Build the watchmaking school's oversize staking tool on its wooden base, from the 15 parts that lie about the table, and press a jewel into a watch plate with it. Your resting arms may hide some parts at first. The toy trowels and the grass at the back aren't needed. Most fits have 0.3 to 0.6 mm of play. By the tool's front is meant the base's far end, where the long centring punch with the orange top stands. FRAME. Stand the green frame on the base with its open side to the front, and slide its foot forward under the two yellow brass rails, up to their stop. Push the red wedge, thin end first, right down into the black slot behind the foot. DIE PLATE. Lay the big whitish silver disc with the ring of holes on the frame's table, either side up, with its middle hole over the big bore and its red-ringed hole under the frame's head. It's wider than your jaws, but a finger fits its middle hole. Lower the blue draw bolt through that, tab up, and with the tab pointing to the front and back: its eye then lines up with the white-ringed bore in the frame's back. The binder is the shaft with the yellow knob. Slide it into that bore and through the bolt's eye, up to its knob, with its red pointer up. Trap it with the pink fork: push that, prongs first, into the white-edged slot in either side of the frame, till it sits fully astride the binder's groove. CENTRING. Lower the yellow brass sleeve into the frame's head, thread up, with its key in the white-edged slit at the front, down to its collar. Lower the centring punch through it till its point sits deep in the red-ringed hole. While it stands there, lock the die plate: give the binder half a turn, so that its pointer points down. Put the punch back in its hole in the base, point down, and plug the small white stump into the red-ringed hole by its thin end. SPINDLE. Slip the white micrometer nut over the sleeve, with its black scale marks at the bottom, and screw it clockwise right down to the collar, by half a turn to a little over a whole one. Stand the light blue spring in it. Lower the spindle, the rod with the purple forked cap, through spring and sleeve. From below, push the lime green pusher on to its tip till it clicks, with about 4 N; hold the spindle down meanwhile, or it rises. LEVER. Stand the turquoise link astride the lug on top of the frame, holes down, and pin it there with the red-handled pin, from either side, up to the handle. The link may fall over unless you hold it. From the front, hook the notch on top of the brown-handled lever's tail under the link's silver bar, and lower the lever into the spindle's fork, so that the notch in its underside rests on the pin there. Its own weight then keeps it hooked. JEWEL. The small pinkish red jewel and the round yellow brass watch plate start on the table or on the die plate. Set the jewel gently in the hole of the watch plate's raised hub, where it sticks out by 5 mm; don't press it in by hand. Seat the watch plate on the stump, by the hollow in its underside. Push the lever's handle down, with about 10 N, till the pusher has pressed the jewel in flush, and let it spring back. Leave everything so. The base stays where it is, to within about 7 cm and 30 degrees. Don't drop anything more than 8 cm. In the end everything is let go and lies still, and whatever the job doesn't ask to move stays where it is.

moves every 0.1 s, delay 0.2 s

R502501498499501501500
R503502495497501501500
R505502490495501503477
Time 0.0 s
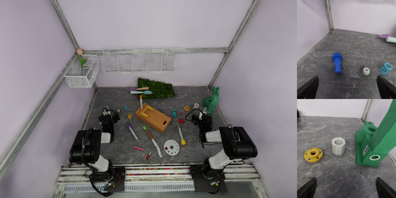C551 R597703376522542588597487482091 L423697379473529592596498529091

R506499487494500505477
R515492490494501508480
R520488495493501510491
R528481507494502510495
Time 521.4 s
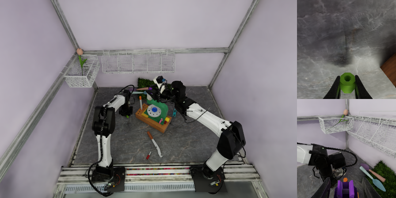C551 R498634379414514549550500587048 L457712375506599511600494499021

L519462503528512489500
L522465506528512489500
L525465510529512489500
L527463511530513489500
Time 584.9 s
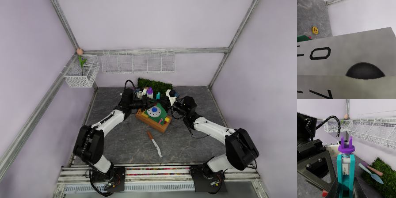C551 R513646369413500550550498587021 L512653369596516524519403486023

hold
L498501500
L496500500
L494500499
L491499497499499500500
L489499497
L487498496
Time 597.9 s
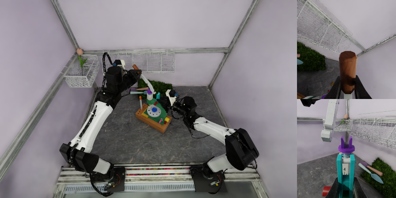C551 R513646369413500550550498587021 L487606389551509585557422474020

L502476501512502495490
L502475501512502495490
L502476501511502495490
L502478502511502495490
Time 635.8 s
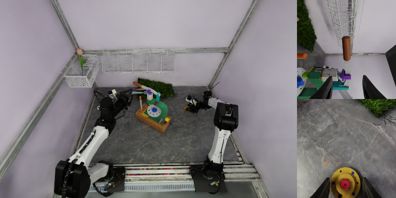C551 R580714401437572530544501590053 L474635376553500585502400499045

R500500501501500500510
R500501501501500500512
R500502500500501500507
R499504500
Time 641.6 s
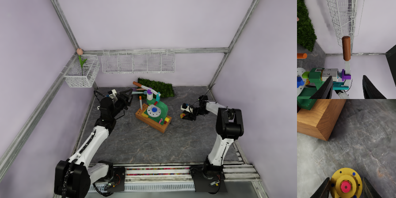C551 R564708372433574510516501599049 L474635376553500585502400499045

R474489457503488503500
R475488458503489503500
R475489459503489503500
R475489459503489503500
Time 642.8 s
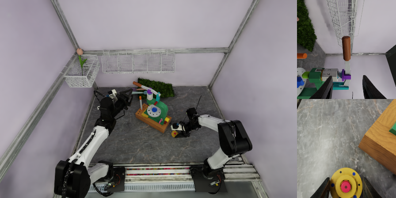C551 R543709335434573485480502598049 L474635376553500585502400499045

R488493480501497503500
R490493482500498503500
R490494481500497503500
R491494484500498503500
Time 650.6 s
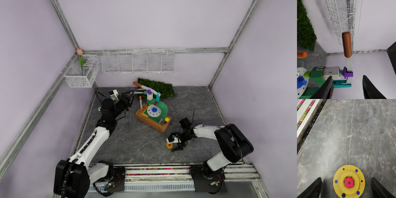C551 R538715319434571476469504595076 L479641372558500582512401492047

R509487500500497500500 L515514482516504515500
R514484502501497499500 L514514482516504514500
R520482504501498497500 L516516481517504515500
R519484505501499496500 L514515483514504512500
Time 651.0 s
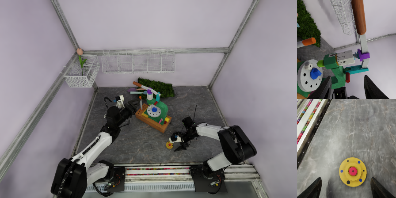C551 R541712319435571474469505595076 L485648367563501578524405481050

R525485506504501491500 L515519482514504514505
R533487506506504485500 L515520482515504515505
R531490507506504485500 L513518484513503512500
R534489510508505483500 L515522483513504514500
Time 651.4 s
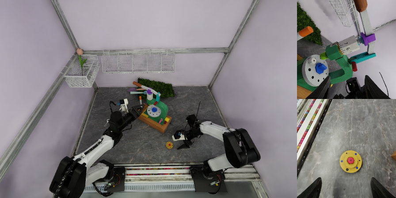C551 R547707322436574479473504596076 L491655360567501574535411469054

R537490510508506481500 L516524483514503515500
R532492509507505484500 L514522486512503513500
R534488510508505483500 L514527486512503514505
R538487511509506481500 L515527485513503515505
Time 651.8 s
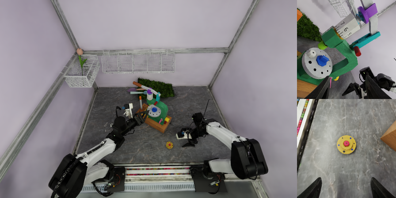C551 R556702325446584493482497598076 L498663353573503568544421457056

R533489510508505483500 L512523487511502512500
R535487512509505482500 L515525484512503513500
R538486513509506481500 L515525484513503514500
R534488512508506483500 L512522487511502512500
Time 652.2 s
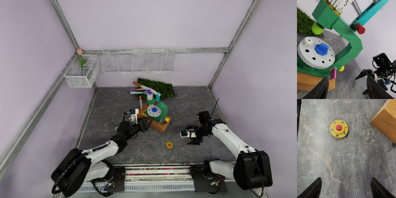C551 R564698327457590504489490599076 L504671348576507565551432448059

R536484513510506483500 L514524485512503514505
R537483514510506482500 L514525485513503514505
R533485513508505484500 L512523487511503512500
R529485512508504486500 L513526484511504514500
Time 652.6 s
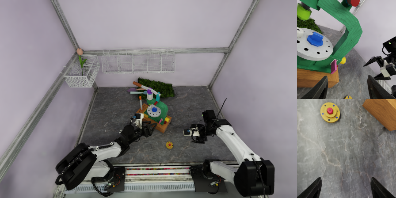C551 R572695330468594514495483598076 L509677343578510562556442440063

R527487511507504487500 L514525484513503514500
R523488509506503489500 L512522486511503512500
R517488509506502491500 L513527484511503514505
R513489508505501493500 L513527484512503514505
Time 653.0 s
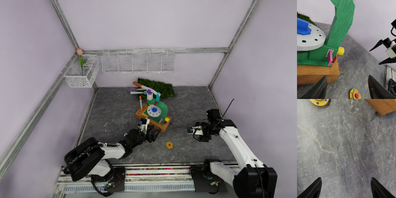C551 R578692332477595522498477597076 L516686337581516557557456431063

R511491508504501494500 L510524487511502512500
R510492508503500494500 L512527484511504514500
R509493507503500494500 L512526485512504514500
R508494507503500495500 L511524486510503513500
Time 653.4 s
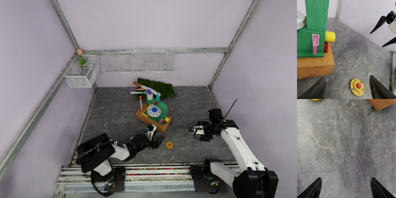C551 R579691333479595524499475597076 L521696331581524554559471424068

R508494506502500495500 L513524486510504513506
R508494506502500495500 L513518489510503511506
R507495505502499496500 L514517490510503510500
R504498503 L510513493508502508500
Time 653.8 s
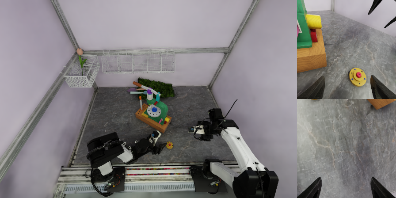C551 R580690334481595525499474597076 L525704325581531551557484419073

R502501501 L508511495506502506500
L507509496505502505500
L507509495504502504500
L506509495504502504500
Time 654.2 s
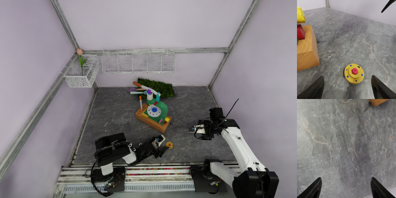C551 R581689334483595526497473596076 L528708322580534549555493417073

L505508496503501504500
L504506497503501503500
L504506497502501502500
L503509496501501503500
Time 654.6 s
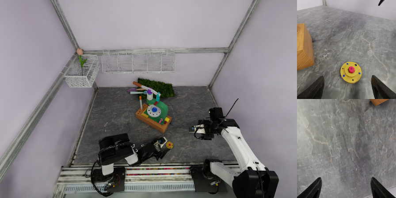C551 R581689334483595526497473596076 L530710320580535548553496415073

L504509496501501503500
L503506497
L501505499
L499505500
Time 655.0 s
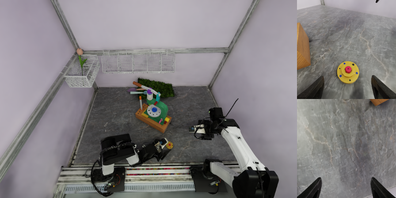C551 R581689334483595526497473596076 L531712319580536547552497414073

L499504500
L499504500
L499505500
L499504500
L500503499
hold
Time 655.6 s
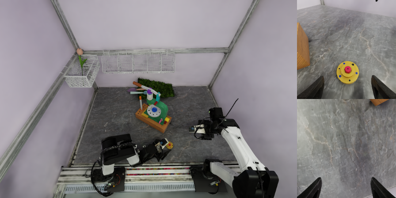C551 R581689334483595526497473596076 L531713319580537548552498415074

hold
hold
hold
L505501504500500498500
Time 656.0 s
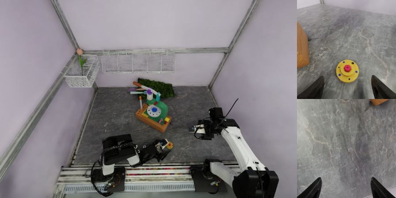C551 R581689334483595526497473596076 L531713319579538548552499415074

L510502507500500496500
L513506508500500497500
L512506507
L508503506
L506503506
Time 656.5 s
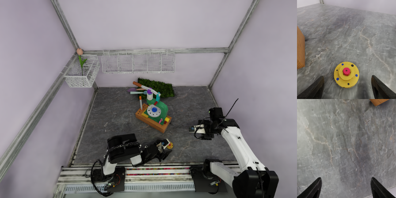C551 R581689334483595526497473596076 L535716320580537548552499415074

L505504505
L506505505
L505504504
L505504504
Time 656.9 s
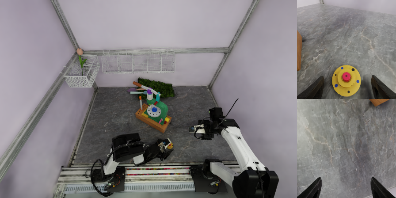C551 R581689334483595526497473596076 L537718322580536548552498415074

L504504504500501500500
L502503503
L501502502
L499501502
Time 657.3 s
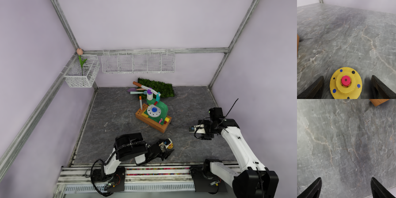C551 R581689334483595526497473596076 L538719322580536548552499415074

L499501502
L499502501
hold
hold
L499501500499501500495
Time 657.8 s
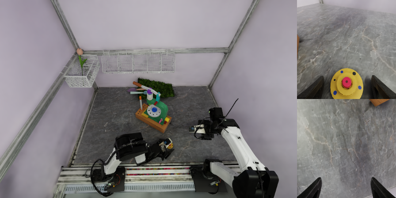C551 R581689334483595526497473596076 L538719323580536548552499415074

L500501500499500500495
L500500500499500500490
L500500500500500500490
L500500500500500500490
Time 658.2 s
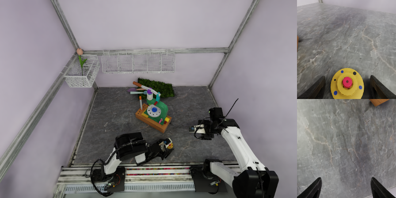C551 R581689334483595526497473596076 L538719323580536548552498414066

L500500500500500500490
L500500500500500500490
L500500500500500500490
L500500500500500500490
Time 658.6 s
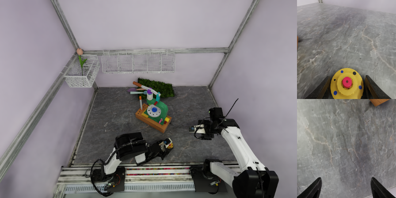C551 R581689334483595526497473596076 L538719323580536547551498414050

L500500500500500500490
L500500500500500500495
L499500500500500500495
L500500500500500500495
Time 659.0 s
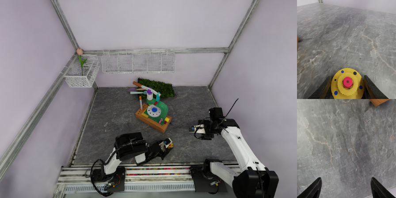C551 R581689334483595526497473596076 L538719323580536547551498414049

L500500500500500500505
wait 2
L498501498499500502500
L497501496498500504500
L495491497498501505500
L492482498498502505500
L482470502498503503500
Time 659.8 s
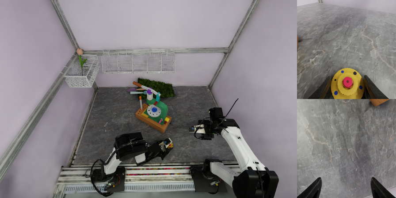C551 R581689334483595526497473596076 L538719323580537547551498414049

L471465504499504502500
L460466506499504503500
L457468504499506503500
L457469504499507503500
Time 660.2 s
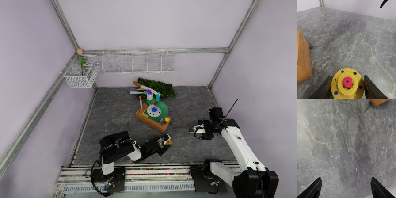C551 R581689334483595526497473596076 L531706326581536547551497414049

L458472505499508503500
L459475507499509502500
L460478509498509502500
L462480512498510501500
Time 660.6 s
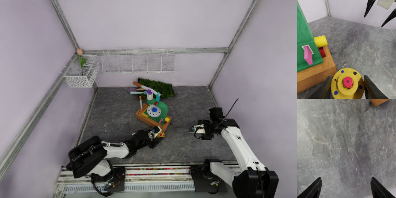C551 R581689334483595526497473596076 L518690333583531547550498413049

L465477516499510500500
L473474518501510498500
L479471517504510496500
L483473515505509495500
